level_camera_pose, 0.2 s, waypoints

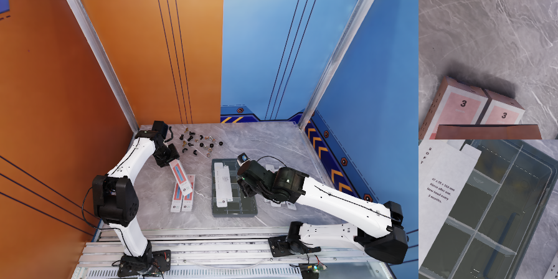R 142 628 352, -14 76 63, 88 -20 43, 69. L -198 690 491, 21 95 25, 86 -29 41, 48. Camera 847, -2 74 67, 100 3 0
R535657338486576563588480543069 L451673373521595525586471541048

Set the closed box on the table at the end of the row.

R548663336492584553593486535070 L447677372516598512594481530036
